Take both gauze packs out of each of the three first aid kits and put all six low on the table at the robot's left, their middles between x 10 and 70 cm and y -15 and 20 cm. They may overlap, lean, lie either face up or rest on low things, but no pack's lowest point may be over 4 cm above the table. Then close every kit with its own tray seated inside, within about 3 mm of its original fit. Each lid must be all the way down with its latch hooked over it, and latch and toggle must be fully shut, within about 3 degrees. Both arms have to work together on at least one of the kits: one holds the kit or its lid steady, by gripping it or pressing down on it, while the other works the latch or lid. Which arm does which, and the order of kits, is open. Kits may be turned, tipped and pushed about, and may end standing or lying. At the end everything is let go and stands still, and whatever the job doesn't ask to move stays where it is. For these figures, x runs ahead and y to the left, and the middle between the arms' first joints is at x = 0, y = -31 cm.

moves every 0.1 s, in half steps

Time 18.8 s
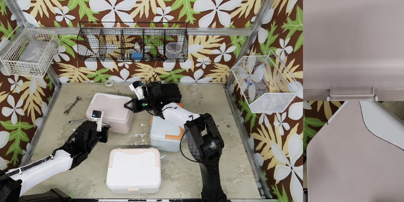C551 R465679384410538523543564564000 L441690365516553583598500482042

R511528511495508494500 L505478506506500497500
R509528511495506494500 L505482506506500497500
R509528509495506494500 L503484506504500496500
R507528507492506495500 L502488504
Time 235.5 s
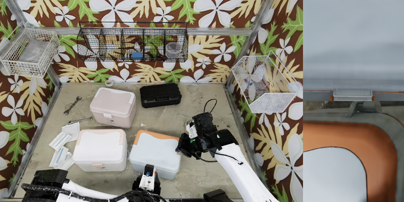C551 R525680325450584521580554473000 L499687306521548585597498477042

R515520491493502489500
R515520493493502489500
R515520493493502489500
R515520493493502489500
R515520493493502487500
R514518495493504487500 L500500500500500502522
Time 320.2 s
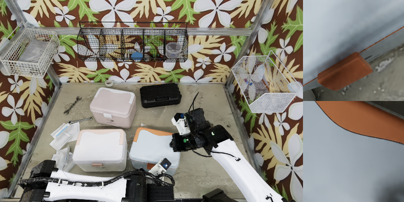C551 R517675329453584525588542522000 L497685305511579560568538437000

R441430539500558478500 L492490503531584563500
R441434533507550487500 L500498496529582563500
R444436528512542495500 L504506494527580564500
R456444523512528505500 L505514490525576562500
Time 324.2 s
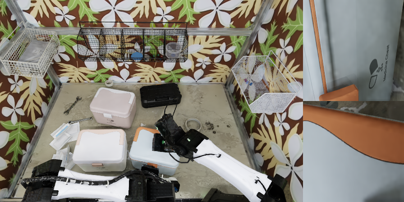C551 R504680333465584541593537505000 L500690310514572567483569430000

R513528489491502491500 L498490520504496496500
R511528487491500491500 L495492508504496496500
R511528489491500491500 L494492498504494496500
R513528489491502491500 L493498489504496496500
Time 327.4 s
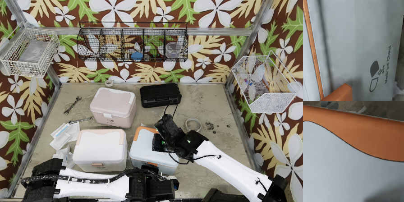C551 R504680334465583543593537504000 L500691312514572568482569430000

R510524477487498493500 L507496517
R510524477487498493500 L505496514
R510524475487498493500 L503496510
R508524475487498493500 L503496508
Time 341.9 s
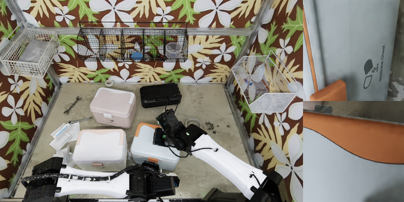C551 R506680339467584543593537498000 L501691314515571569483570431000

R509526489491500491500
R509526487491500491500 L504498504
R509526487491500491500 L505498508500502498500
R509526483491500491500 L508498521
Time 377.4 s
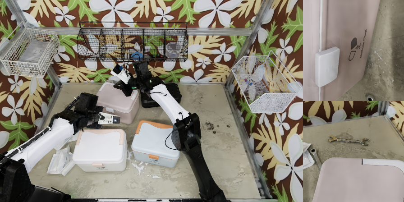C551 R453665402412540526528500596000 L441681370514580558492559420000

R529500468500500496500 L488450349456436476500
R542478451502500496500 L483440334454428476500
R551456436506502497500 L476448323454428478500
R556440434512502497500 L470460321451428480500
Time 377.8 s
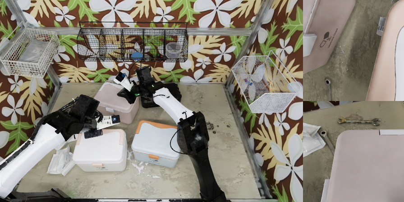C551 R459669393414546523528505596000 L445669349514587548523544413000

R553444446512502499500 L464464323455434482500
R548462456508502497500 L464460328459438485500
R532482473 L466460349467450485500
R521496484 L469464367473458488500
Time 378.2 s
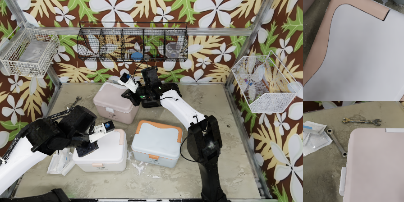C551 R464663387415546525529501596000 L445659326516591538547526416000

R513498491 L471478407481472492500
R511496493 L477486440488482497500
R510492495 L476498470494488502500
R508488495 L479504482496492504500
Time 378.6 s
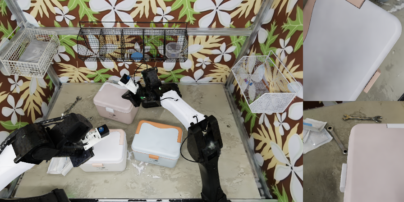C551 R465665387415547525529502596000 L445656318518592534554520418000

R508486495 L481504488498496506500
R508486495 L481504490498496506500
R506488497 L481504490498498506500
R504494498 L483504491
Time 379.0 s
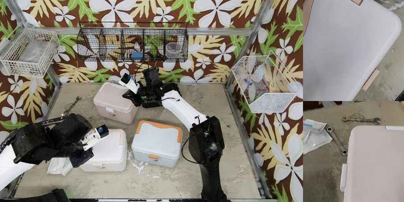C551 R466663386415546526529500596000 L444656317517593533555519419000

L485502493
R500506500 L488502495
R498506500 L492502497
R500506500 L496502500
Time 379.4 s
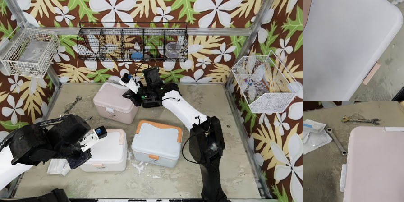C551 R466662386415546526529500596000 L442656316516593533555519419000

R500506500
R500506500
R498506500
R498506500
R500506500
R493508507 L507504519506508502500
R489510515498500502500 L511506535509518507500
R475518534500500504500 L518520576515530515500
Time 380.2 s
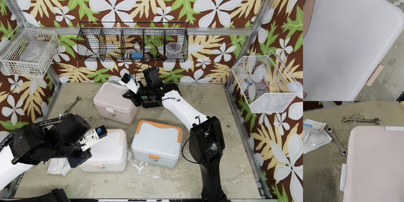C551 R466662386415546526529500596000 L443656318516592535552522418000

R464526553500500506500 L521534610518540524500
R452540568497500508500 L523548642520548530500
R448548570495498508500 L523552656522558530500
R448544568495498508500 L523548664526564526500
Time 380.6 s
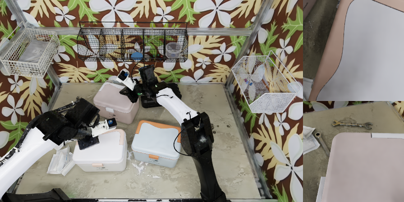C551 R460668397414544527530499595000 L443664338508592538534533412000

R447536564497498508500 L523548666528570522500
R454536552499498508500 L523550666530574521500
R461542541499496508500 L523552664530576521500
R476556522498496506500 L521552656531574519500
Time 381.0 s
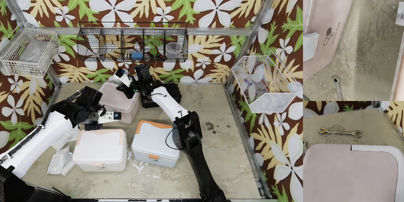C551 R454672406413540529530497595000 L442674362507589545503545411000

R481560512498496506500 L520552648529570516500
R488560503498496504500 L518548620525556510500
R490562499496496504500 L516544596520544506500
R492556495494498502500 L517540562514530501500
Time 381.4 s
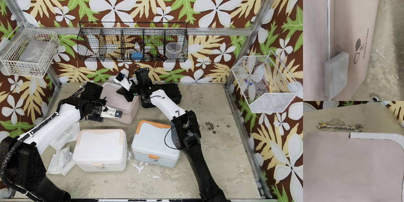C551 R454679407413540528530497595000 L442683379511586550480551417000

R493546493494498502500 L517546536508518497500
R495538494492498499500 L515550517502512496500
R499538492490500497500 L511552509498508496500
R499538492488500497500 L511540507498508496500
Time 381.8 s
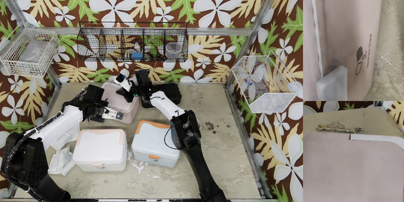C551 R453679407411537528529495596000 L443688381512585551476553418000

R499538492486500495500 L510530505496506496500
R501538490486500495500 L510522505496506496500
R501538490486500495500 L508518505496506496500
R501538492486500495500 L508518503498506496500
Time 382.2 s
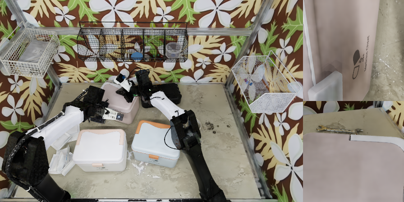C551 R453679407411536528529496596000 L443690381512585551476552418000

R501536492486500495500 L508516503498506496500
R503536492488500495500 L508516503498506496500
R503536492488500495500 L506514502496504498500
R502534494490500495500 L504512500
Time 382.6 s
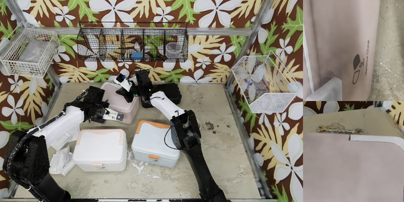C551 R453679407411536528529497596000 L443691381514585550476552418000

R502532494490500495500 L502506498
R502532494490500495500
R502532494492500495500
R502530494492500495500
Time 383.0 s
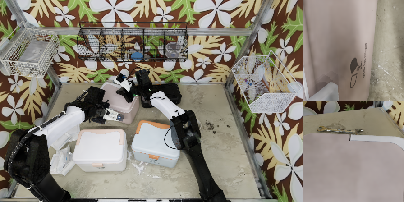C551 R453679407411536528529497596000 L444692381515586549475552418000

R502530496492500495500
R504530496493502493500
R504530496491502493500
R504530496493502493500
R504530496493502493500
R504530496493502493500
R504530496493502493500
R504530496493502493500 L502498504
R502528496493502493500 L501498508
R503528492493502493500 L505498518
R501528488493502493500 L508500527
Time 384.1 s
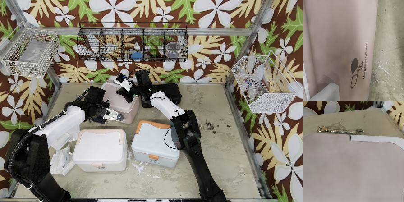C551 R453679407411536528529497596000 L444692382515586549475551418000

R501530486493502493500 L510498531
R501530484491502493500 L508498529
R499530484491502493500 L506496521
R499530486491500493500 L506492521
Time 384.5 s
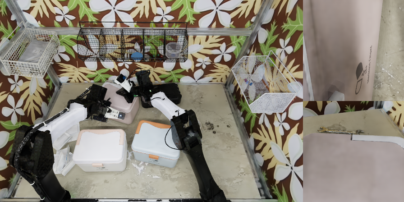C551 R453679407411535528529497596000 L445693384514587547475549417000

R499530488491500493500 L506490521506500498500
R497530488491500493500 L506488521506500498500
R499530490491502491500 L506488521506500498500
R499530490491502491500 L506488521506500498500
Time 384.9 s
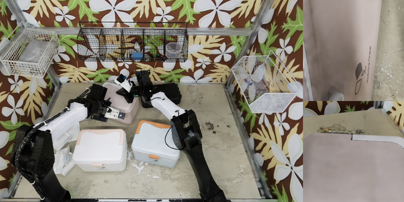C551 R453679407411535528529497596000 L445693384514588546475548416000

R499530490491500491500 L507488519508500497500
R497530488491500493500 L507488519508500497500
R497530488491500493500 L507488519508500497500
R499530490491500491500 L507488519508500497500
R499530490491502491500 L507488519508500497500
R497530490491500491500 L505488518508500497500
R497530490491500493500 L505488516508500497500
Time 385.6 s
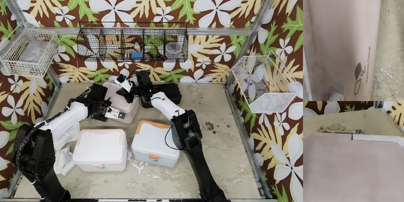C551 R453679407411536528529497596000 L445694384514588546474548416000

R497530490491500493500 L505488516508500497500
R497530490493500493500 L505488514508500497500
R497530490493500493500 L503490512508500497500
R497530488493500493500 L503490508506500498500
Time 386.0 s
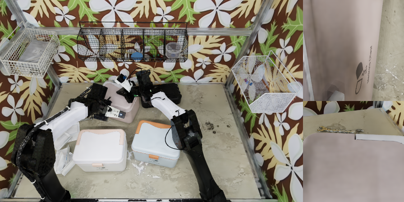C551 R454679407411536529529497596000 L445693385514587548475550417000

R495530488493500493500 L502492506
R495530488491500493500 L502492504
R495530488491500493500 L502492504
R495530488491500493500 L502492504
R495530488491500493500 L502494502
R495530488491500493500 L502494502
R495530488491500493500 L502494502
R495530488491500493500 L502494502
R495530488491500493500 L502494502
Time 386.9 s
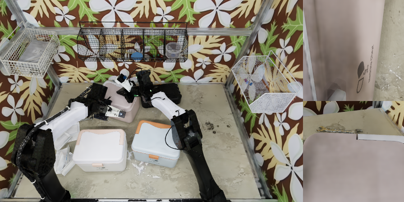C551 R454679407411535529530497595000 L445693386515586549475551418000

R495530486491500493500
R493530485491500493500
R493530485491500493500
R493530485491500493500
R493530485491500493500
R493530485491500493500
R493530485491500493500
R493530485491500493500
R493530485491500493500
R493530485491500493500
R493530485493500493500
R493530485493500493500 L498498498
R493530485491500493500 L498496498
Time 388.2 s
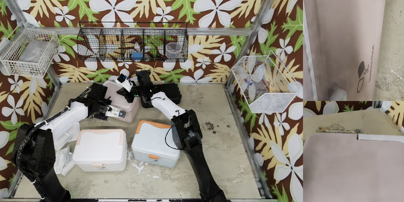C551 R454679407411535529530497595000 L445693386515586549475551418000

R493530485491500491500 L498494498
R493530485491500491500 L498494498
R493530485491500491500 L498492500
R493530485491498493500 L498492500
R493530485491498493500 L498492500
R493530485491500491500 L500492500
R493530485491500491500 L500492500
R493530485491500491500 L500492500
R493530485491498491500 L498492500
R493530485491498493500 L500494500
R493530485491500493500 L500496498
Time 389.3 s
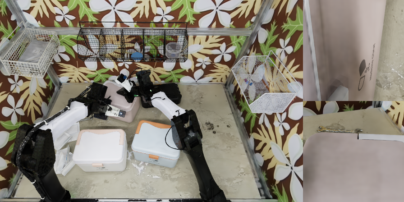C551 R454679407411536529530497595000 L445692387514586549475551418000

R493530485493500493500
R493530487493498493500
R493530485493498493500
R493530485493498493500 L500504498
R493530485491500493500 L500504498
R493530485491500493500 L500504498
R493530485493498493500 L500504498
R493530485493498493500 L500504498
R493530485493498493500 L500504498
R493530485493500493500 L500504496
R493530485493498493500 L498504494
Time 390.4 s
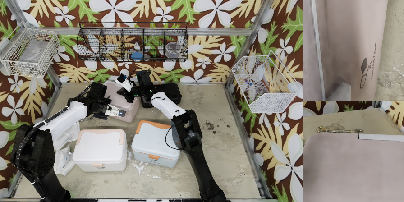C551 R454679407411535529530497595000 L445691387514586550475552418000

R493530487493498493500 L495504486
R493530487491498493500 L494504479
R495530492491500493500 L490506469
R497530494491500493500 L487516459
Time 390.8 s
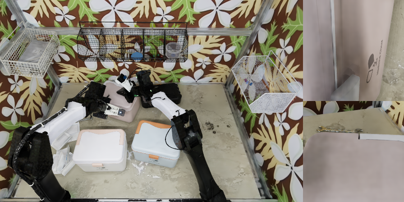C551 R454679407411536529530497595000 L445687387516583554476556421000

R496530498493498493500 L486528453492500501500
R496530500493498493500 L484544447484500505500
R496530500495500494500 L482558444477500508500
R496530500497500494500 L482568444473500510500
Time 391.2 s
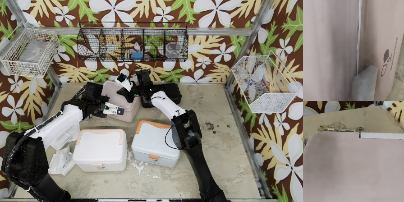C551 R454679407411537528529499596000 L446683387518578560478563425000

R496530500497500494500 L482570444471500510500
R496530500497500494500 L480568446471500510500
R496530500497500494500 L480566446471500510500
R496530500496500496500 L480566446471500510500
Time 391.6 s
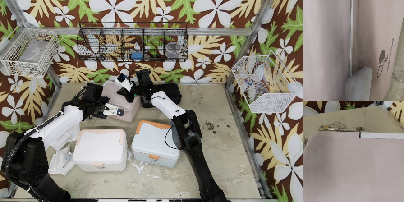C551 R454679407411537528529499596000 L445685386518579559477561424000

R496530500 L484560451473500510500
R496530500 L487544461477500506500
R496530500 L490528471484500505500
R496530500 L493518481490500503500
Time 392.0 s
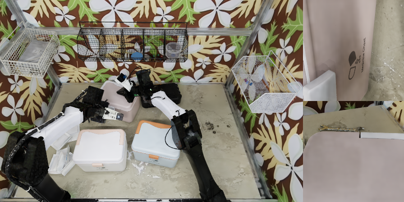C551 R454679407411537528529499596000 L444690381515584552476554419000

R496530500 L497514488492500501500
R496530500497500494500 L498508494
R496530500497500494500
R496528500
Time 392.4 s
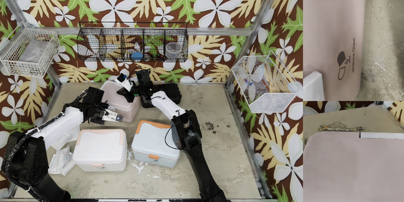C551 R454679407411537527529499596000 L443691380514586549475551418000

R496530500 L504500502
R496530500 L504500502
R496528500 L504500502
R496528500
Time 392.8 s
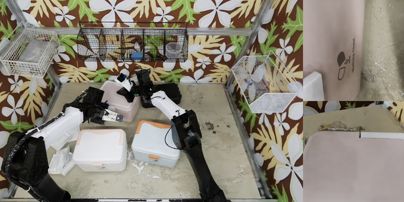C551 R454679407411537527529500596000 L443691380515586549475551418000

R496528500
R496528500
R496528500
R496528500
R496528500 L500494504504500498500
R496528500 L500486504508500499500
R496528500 L498474498514500495500
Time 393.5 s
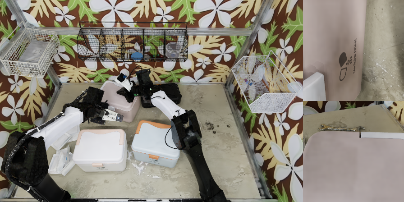C551 R454679407411538527529500596000 L443691380515585550476552418000

R496528500 L497462490521500494500
R496528500 L493448481525500494500
R496528500 L495434484529500492500
R496528500 L495438488527500492500
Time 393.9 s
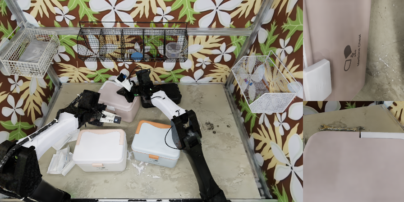C551 R454679407411538527529500596000 L442686377518580557477560423000

R496528500 L493452489521498494500
R496528500 L493472493514498497500
R496528500 L494482496508498499500
R496528500 L496488498506498500500
